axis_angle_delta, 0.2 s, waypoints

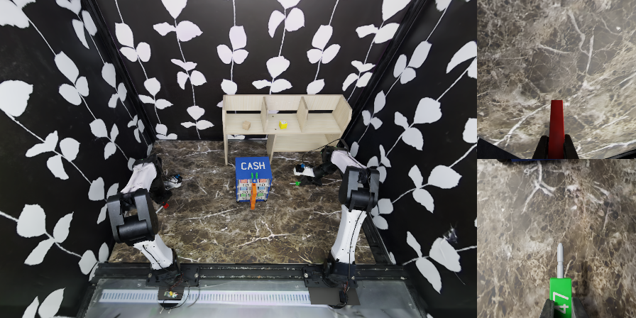R 408 -266 49, -1 57 -82, 100 -1 -2, 17. L 271 394 84, -9 7 -99, -62 -79 0, 11. Camera -134 55 883, 64 0 -77, 1 -100 1

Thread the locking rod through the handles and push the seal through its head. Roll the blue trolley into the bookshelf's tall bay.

right position: -0.6 4.0 8.0; rotation: -0.32 -0.86 -0.39 6.2; gripper: 0.3
left position: 0.2 -5.6 6.1; rotation: -0.27 -0.79 0.55 15.2; gripper: 0.0
